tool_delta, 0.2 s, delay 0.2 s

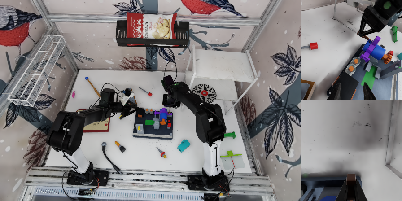R 120 864 523, 1 97 24, 99 1 -11, 11. L -84 823 483, 87 42 27, 41 -31 -85, 32. Camera 932, 0 84 54, 100 0 0

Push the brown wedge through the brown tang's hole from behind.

R467499493499495497489 L500500500500500500499
